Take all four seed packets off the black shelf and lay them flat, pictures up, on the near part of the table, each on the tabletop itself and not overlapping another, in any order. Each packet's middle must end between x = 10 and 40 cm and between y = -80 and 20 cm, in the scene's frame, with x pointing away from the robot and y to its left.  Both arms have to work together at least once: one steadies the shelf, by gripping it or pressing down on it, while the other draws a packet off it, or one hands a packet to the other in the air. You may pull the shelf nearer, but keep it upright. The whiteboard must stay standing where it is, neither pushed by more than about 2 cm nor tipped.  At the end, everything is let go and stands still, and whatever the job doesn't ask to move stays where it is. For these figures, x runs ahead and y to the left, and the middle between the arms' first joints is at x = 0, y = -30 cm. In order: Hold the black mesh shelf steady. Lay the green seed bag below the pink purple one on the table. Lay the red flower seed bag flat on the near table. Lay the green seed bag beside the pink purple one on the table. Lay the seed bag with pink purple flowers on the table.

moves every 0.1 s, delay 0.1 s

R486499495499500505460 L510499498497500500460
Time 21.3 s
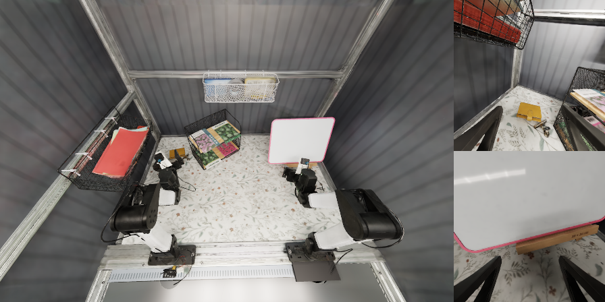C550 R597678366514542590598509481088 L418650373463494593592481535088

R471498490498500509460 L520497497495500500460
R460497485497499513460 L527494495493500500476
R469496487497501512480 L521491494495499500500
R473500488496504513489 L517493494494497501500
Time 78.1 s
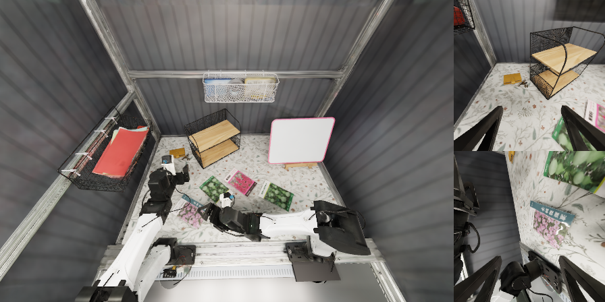C550 R474669299418548532546588485088 L438647352500534594600497501088

done
